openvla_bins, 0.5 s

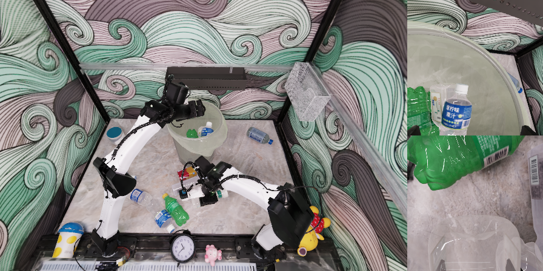R -13 277 796, -33 64 69, -25 -76 59, 51. L -38 -108 799, 43 -14 89, 88 -17 -45, 87. Camera 879, 0 -64 -76

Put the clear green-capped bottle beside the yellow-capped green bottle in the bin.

123 87 109 139 132 151 118 85 153 96 109 104 103 237
